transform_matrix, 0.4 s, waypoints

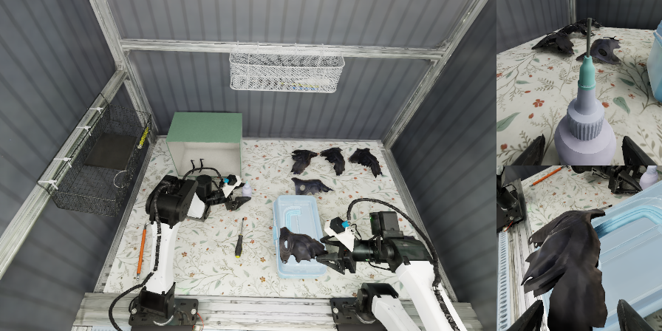R 138 -172 157, 22 80 -55, 89 -40 -23, 63. L 423 62 30, 33 -92 -20, -94 -34 -1, 65. Camera -114 58 877, 62 -1 -78, -1 -100 1
right matrix: 0.403 0.888 0.222 0.138 0.441 -0.401 0.803 -0.172 0.802 -0.226 -0.553 0.157; gripper: 0.063
left matrix: 0.061 -0.940 0.335 0.423 -0.189 -0.340 -0.921 0.062 0.980 -0.008 -0.199 0.030; gripper: 0.065

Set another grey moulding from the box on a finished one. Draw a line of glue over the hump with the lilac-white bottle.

right matrix: 0.403 0.888 0.221 0.137 0.443 -0.400 0.802 -0.172 0.801 -0.226 -0.554 0.157; gripper: 0.039
left matrix: 0.061 -0.945 0.323 0.424 -0.194 -0.328 -0.924 0.061 0.979 -0.006 -0.203 0.030; gripper: 0.053
